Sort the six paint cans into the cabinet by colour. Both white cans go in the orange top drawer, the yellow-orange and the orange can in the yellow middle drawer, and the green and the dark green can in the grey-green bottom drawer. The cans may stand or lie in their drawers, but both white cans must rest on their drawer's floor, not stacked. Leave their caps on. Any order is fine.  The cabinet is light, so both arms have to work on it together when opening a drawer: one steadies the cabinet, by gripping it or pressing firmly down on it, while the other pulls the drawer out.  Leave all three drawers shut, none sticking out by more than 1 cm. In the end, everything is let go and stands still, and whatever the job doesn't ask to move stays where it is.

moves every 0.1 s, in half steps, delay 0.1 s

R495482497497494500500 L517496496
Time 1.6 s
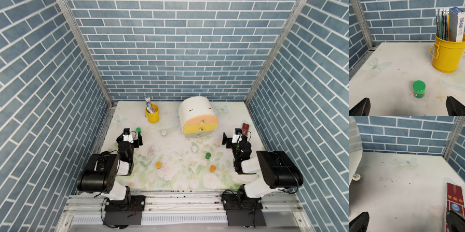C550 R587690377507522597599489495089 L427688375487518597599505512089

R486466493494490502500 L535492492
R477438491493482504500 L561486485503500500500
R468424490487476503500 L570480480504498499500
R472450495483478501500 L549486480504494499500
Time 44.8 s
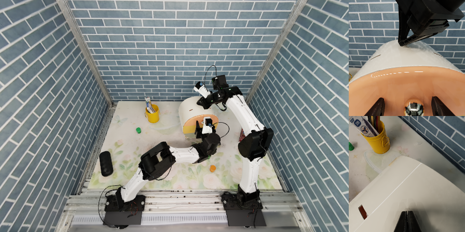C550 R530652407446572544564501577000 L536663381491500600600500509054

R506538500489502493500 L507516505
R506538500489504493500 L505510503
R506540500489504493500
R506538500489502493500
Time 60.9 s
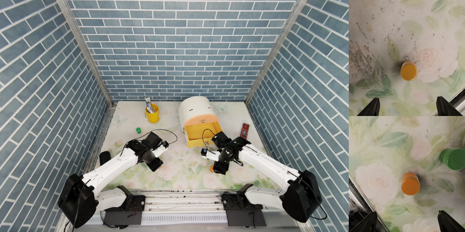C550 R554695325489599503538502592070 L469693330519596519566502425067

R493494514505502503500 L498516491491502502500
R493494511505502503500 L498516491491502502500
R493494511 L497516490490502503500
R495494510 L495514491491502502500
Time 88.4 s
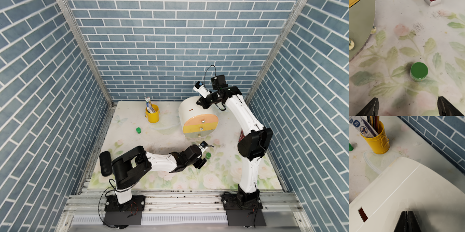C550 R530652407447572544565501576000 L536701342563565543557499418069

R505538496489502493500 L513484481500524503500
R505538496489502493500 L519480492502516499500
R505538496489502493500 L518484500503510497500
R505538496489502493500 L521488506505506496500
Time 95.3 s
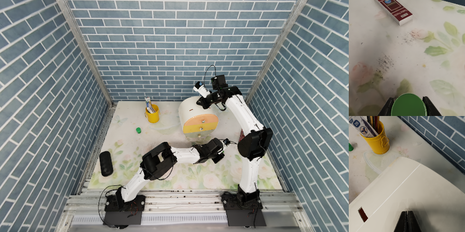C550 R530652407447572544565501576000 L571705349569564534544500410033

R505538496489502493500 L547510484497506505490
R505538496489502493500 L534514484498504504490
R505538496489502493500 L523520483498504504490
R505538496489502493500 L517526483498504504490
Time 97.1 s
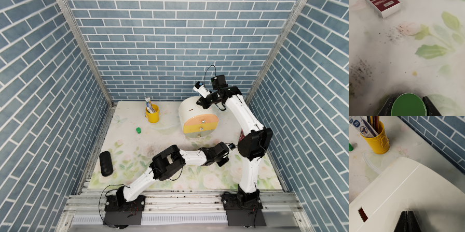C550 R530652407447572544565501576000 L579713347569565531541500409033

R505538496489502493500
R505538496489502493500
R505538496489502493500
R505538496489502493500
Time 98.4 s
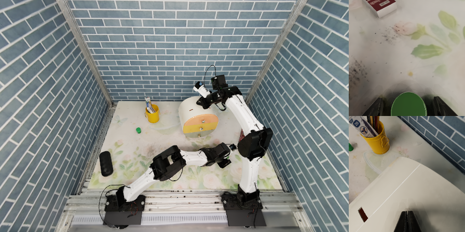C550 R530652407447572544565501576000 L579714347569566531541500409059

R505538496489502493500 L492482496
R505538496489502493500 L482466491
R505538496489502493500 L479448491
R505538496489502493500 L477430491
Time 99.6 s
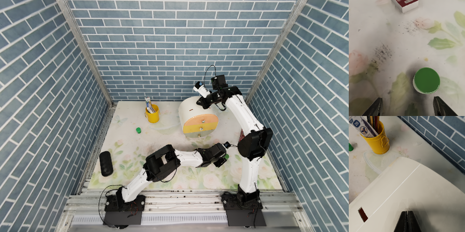C550 R530652407447572544565501576000 L567710349562565545557502418059

R505538496489502493500 L464430544524446467500
R505538496489502493500 L461432544524446467500
R505538496489502493500 L455436546525444468500
R505538496489502493500 L452438548527444470500
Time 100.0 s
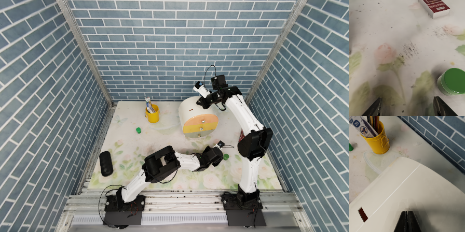C550 R530652407447572544565501576000 L561709354553556564575504434059

R505538496489502493500 L451440547528444471500
R505538496489502493500 L450446543528446474500
R505538496489502493500 L447458539526448478500
R506538498489502493500 L443472535524448482500
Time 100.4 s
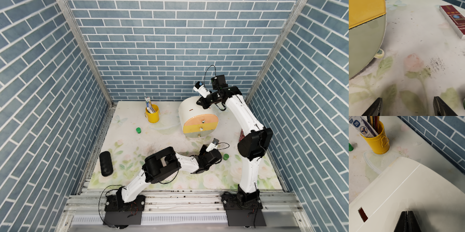C550 R530652407447572544565501576000 L554703362539541583590503457059

R505538496489502493500 L443486532522450486500
R505538496489502493500 L442500528521452490500
R505538496489502493500 L447502527519456492500
R505538496489502493500 L451494526519458492500
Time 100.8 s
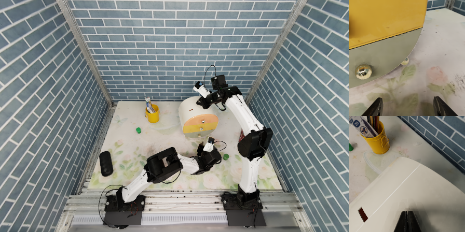C550 R530652407447572544565501576000 L548704366523533591596504474059

R505538496489502493500 L455484527521460490500
R505538496489502493500 L458480530521462490500
R505538496489502493500 L457482533519464492500
R505538496489502493500 L457488533518466493500
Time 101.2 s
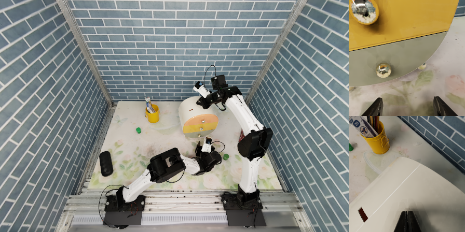C550 R530652407447572544565501576000 L544704369510525596599504489059

R505538496489502493500 L460490539513472494500
R505538496489502493500 L461490541512476495500
R505538496489502493500 L467490538509482495500
R505538496489502493500 L473490530507486496500
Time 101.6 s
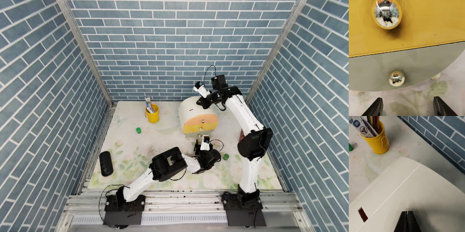C550 R530652407447572544565501576000 L540704374500521598600502499059

R505538496489502493500 L481492524506490498500
R505538496489502493500 L485494523504492499500
R505538496489502493500 L485494523504492499500
R505538496489502493500 L484496524504494499500
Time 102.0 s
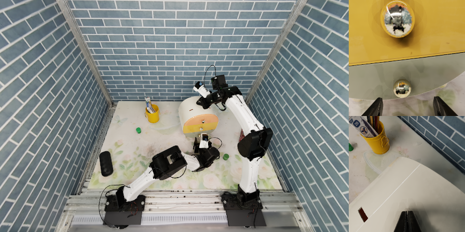C550 R530652407447572544565501576000 L539704377499520598600501501059

R505538496489502493500 L484496521503494500500
R505538496489502493500 L487496516
R505538496489502493500 L491496511
R505538496489502493500 L492498506
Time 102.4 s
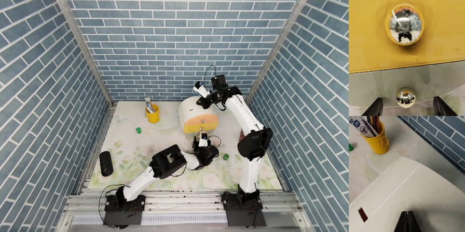C550 R530652407447572544565501576000 L538703379497519598600501502059

R505538496489502493500 L492500506
R505538496489502493500 L491500505
R505538496489502493500 L491500505
R505538496489502493500 L491498505
R505538496489502493500 L493500504
R505538496489502493500 L494500502
R505538496489502493500 L496500501
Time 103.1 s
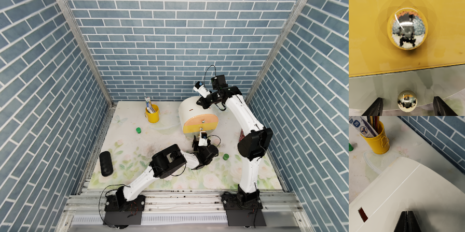C550 R530652407447572544565501576000 L538703380497519598600501503059

R505538496489502493500
R505538496489502493500
R505538496489502493500
R505538496489502493500
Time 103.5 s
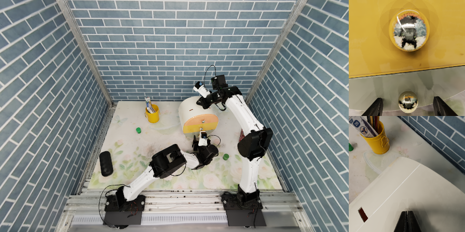C550 R530652407447572544565501576000 L538703380496518598600501504059

R505538496489502493500
R505538496489502493500
R505538496489502493500
R508552494487502490500 L500502500500500500460
R511566491481502490500 L503502503500500500460
R512578490476504487500 L503502503500500500460
R514592486471504485500 L503502503500500500477
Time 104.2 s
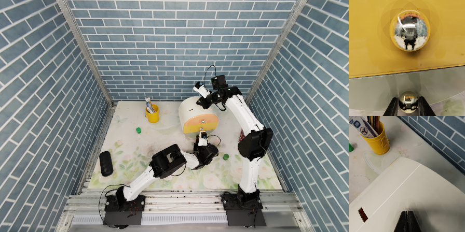C550 R530652407446572544564501576000 L538703380496518598600501504023

R518604485469506482500 L503502503500500500478
R519616482465506480500 L501502502500500500478
R519616482465506480500
R519616482465506480500
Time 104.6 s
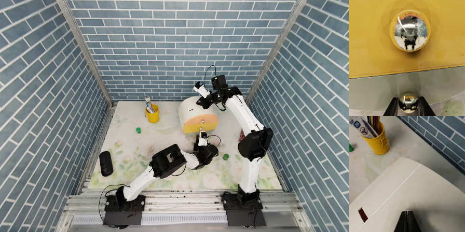C550 R530652407446572544565501576000 L538703380496518598600501504023

R519616482465506480500 L504502492
R520616480465506480500 L504500481
R520616480465506480500 L507500462
R520616480465504480500 L510500447
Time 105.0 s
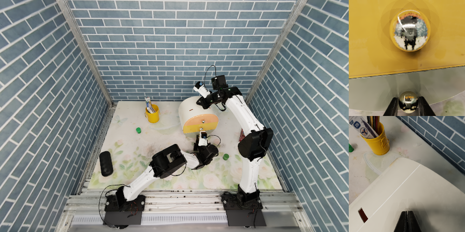C550 R530652407446571544565501576000 L538703380496518598600501504023

R520616480464504478500 L511498426
R520616480464504478500 L512498412
R520616480464504478500 L512496406
R520616480464504478500 L510496413
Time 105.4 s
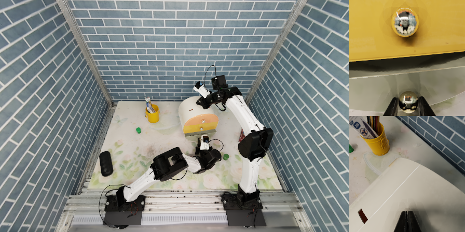C550 R530652408446571545565501576000 L540703371494516599600501506023

R520616480464504478500 L506496430
R520616480464504478500 L504496439
R520616480464504478500 L503496448
R520616480464506478500 L503496451
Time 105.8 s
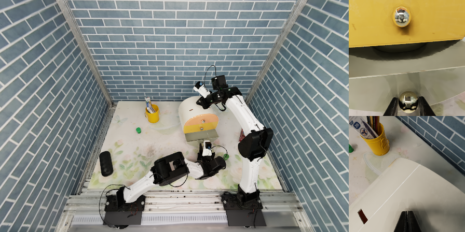C550 R530652408446571545565501576000 L541703363494516599600501506023

R519616479464506478500 L502496456
R520616480464504478500 L500496463
R520616480464504478500 L500496469
R520616480464504478500 L500496469
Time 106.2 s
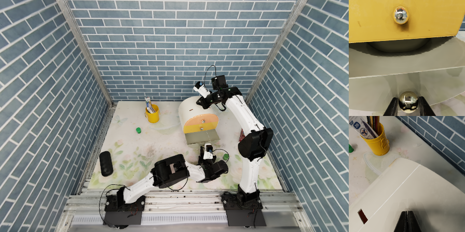C550 R530652408446571545565501576000 L542702358494516599600501506023

R520614480464504478500 L501494467
R520616480464504478500 L500494466
R519616479464504478500 L500494472
R520616480464506478500 L499496477
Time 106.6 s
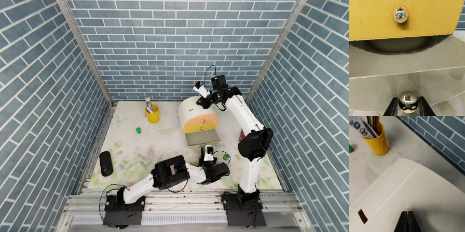C550 R530652408446571544565501576000 L543702356494516599600501506023

R520616480464506478500 L499496483
R520616480464504478500 L497496484
R520614480464504478500 L498496486
R520616480464504478500 L498494486
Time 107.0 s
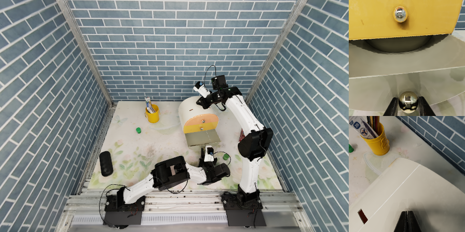C550 R530652408446571544565502576000 L543702355494516598600501506023

R520616480464504478500 L497496487
R520616480464506478500 L498496491
R520616480464506478500 L498496494
R522616479464506478500 L499496498
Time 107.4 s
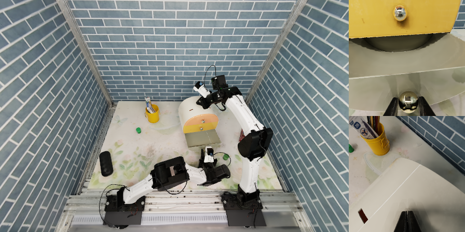C550 R530652408446571544565502576000 L542702354495518598600501505023

R522616479464506478500
R522616479464506478500
R522616479464506478500 L500496500
R522616479464506478500 L501496502
R522616479464506478500 L501496502
R522616479464506478500
R522616479464506478500 L501496502
R522616479464506478500
R522616479464506478500
R522616479464506478500
R522616479464506478500
R522616479464506478500
R522616479464506478500
R522616479464506478500
R522616479464506478500
R522616479464506478500
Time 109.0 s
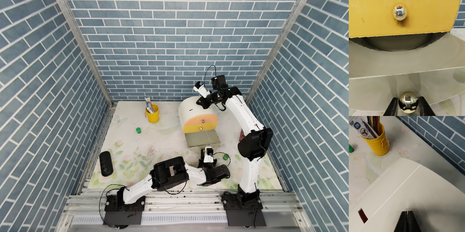C550 R530652408446571544565502576000 L542702354496518598600501504023

R522616479464506478500 L501496502501500502534
R522616479464506478500 L502496499501500502534
R522616479464506478500 L502496499502500499528
R522616479464506478500 L501496502500498494500
R522616479464506478500 L501496502501498492500
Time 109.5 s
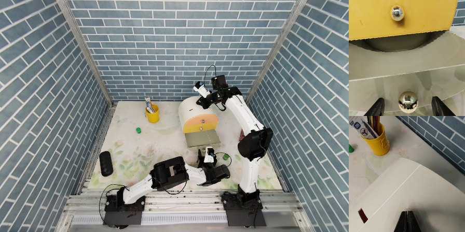C550 R530652408446571544565502576000 L542702354496518598600505504055

R522616479464506478500 L500498500501498492500
R522616479464506478500 L500498500501498492500
R522616479464506478500
R522616479464506478500 L504496481500504497500
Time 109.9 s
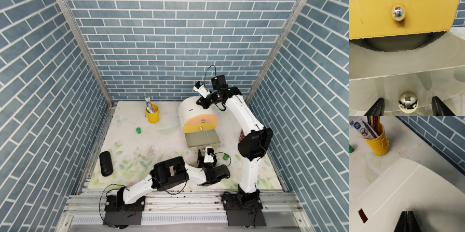C550 R530652408446571544565502576000 L542702354496518598600502504055

R522616479464506478500 L509496461500512500500
R517586483473504484500 L507496447500516500500
R511556488481502487500 L505498438498520501500
R509550489483502489500 L505498454498516501500
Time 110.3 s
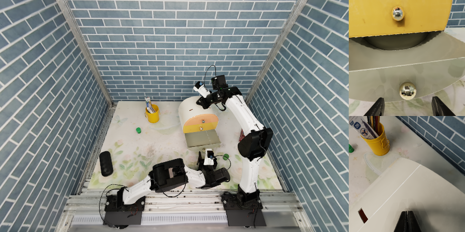C550 R530652408446571544565502576000 L542701347501518598600501499055

R505522493491500492500 L486500468493512501500
R500492497497500497500 L465502477490508501500
R499486498500500497500 L463506481490506503500
R499474498 L448508481487506503500
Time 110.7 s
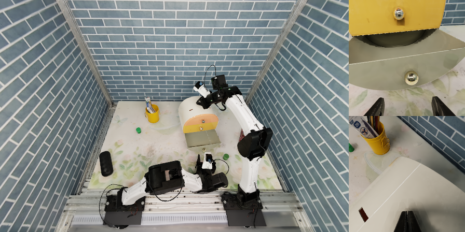C550 R530652407447573543565503576000 L538699343505520598600500495055

R498460501 L433516483483506504500
R498452507 L423520484480506507500
R501448502508498501500 L421516490478504505500
R503454495506498500500 L418516496478502505500
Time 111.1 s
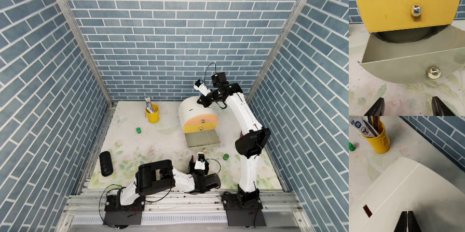C550 R530648407447574542565503576000 L528698341507527596600500492055

R505456493506496500500 L408522499477500507500
R502464499506496500500 L430522504482500507500
R512474487506494500500 L431522508482500507500
R522484473504490499500 L427522509480502507500
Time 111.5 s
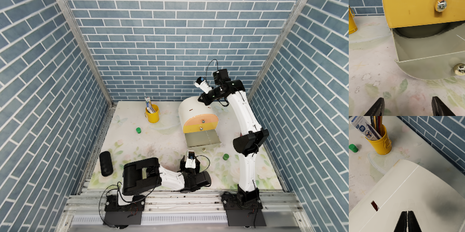C550 R531644406448575541565504576000 L517698341507535593600499493055

R530480464506488498500 L409522514476500509500
R521452472515488503500 L434516511482500507500
R525438461519484504500 L438518513481502508500
R530442449519480504500 L431524514479504510500
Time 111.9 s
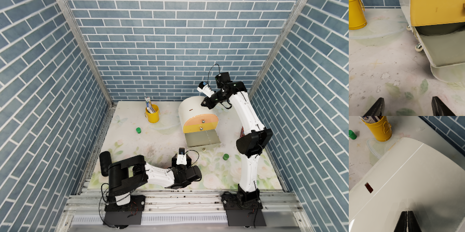C550 R537649401450579535563507577000 L505697343506542591600497495055

R541454440517476504500 L412522522476504512500
R529454457518480503500 L436518514481504511500
R528462456518478503500 L445516515481506511500
R529472447516476500500 L442522518479508512500
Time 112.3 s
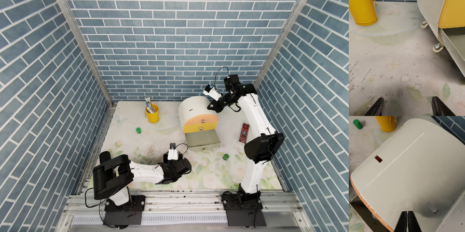C550 R545649393449580532559506580000 L494696347505549587600496497055

R538482434513472500500 L421524525476506515500
R530472451514476501500 L437522519481506511500
R530478451516476500500 L446520517481510511500
R529490447514472498500 L443524519478510511500
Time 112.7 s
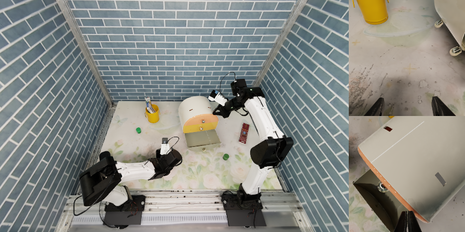C550 R553652383448582525551506586000 L482696353502556583600497499055

R537504435510470497500 L427520528475508511500
R528492453513474500500 L447520518479508510500
R528496456514474498514 L453522516478512511508
R527506451513472497513 L449526520475512511508
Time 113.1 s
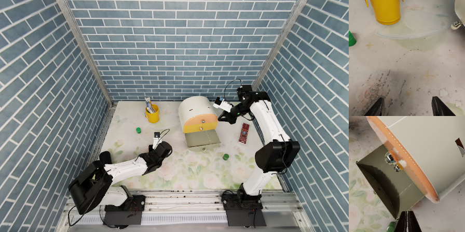C550 R559656376449584519544507589003 L473695358501561579600497501059

R532518442510470494510 L435520531474510509500
R525504458513474497500 L455510525481510505500
R525508461513474494522 L466502528481514503500
R529518460513472494522 L463500534483514501500
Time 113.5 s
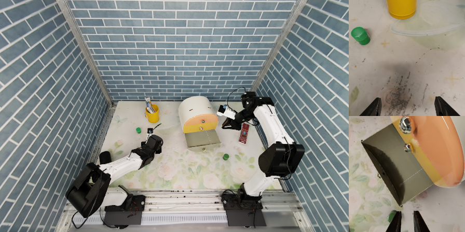C550 R565662368450586513535507593023 L462697362498569573600500503062

R535530452511470491512 L448498544480510501500
R530518464514476491500 L463502534483512501500
R530522467514474488522 L469508531480514501507
R533528464515472487522 L463514534477514501507
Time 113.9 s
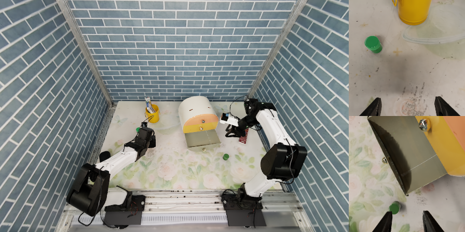C550 R570670361451587506526508596044 L452694369498572569600499504065

R540540461514472486512 L447512542477510501500
R532526473512476487500 L463512534483510501500
R533528477514476486514 L468514530482512500500
R535536476516474484514 L464516535479512500500
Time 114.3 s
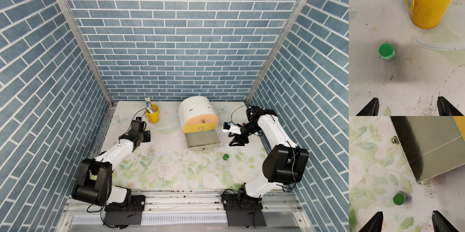C550 R576679353456590500516507598066 L443693376497578562600500504068

R538546468514474486508 L451512544479510500500
R532532479515478487500 L463512534484508500500
R527526488515478487500 L478518524484510500500
R522522495517480489500 L484524519485510497500
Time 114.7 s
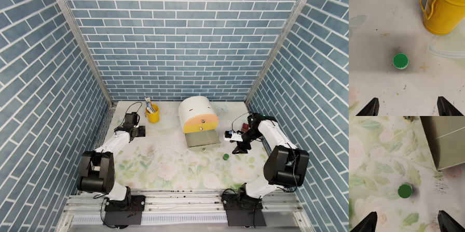C550 R580687348460592497507507600070 L435692382497582558600500505068

R519522492514482488500 L481524524486508499500
R519518495512484490500 L481522521487508498500
R516510497514486491500 L487520519489508499500
R513506502513490494500 L493522516490508498500
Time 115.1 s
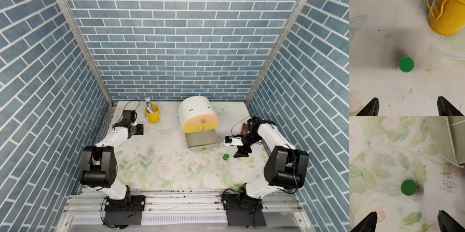C550 R582692345463593496502506600070 L432693385497584555600501505068

R507506505512492495500 L497526515493506498500
R502504506510494497500 L500530513493506498500
R501504507509494495500 L499530514495506497500
R500506506509494495500 L499526517496506498500
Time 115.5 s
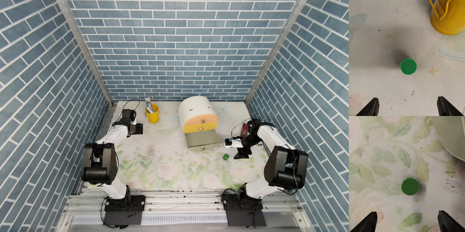C550 R583695345464593496501505600070 L431695385497585553600501504068

R501502507509494495500 L498522520
R501496507509494498500 L500516518
R499490508509494498500 L501512517
R499490508509496498500 L502510514
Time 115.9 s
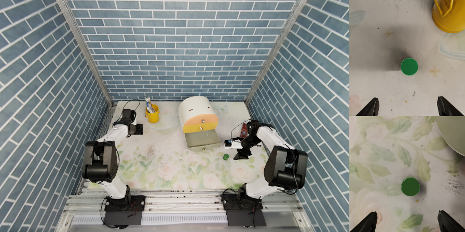C550 R583696345465593497501504600070 L431696386497586551600501504068

R500490506507496499500 L503510516
R500488506507496499500 L502510514
R498488504506496498500 L500510513
R498490504504496499500 L501506507
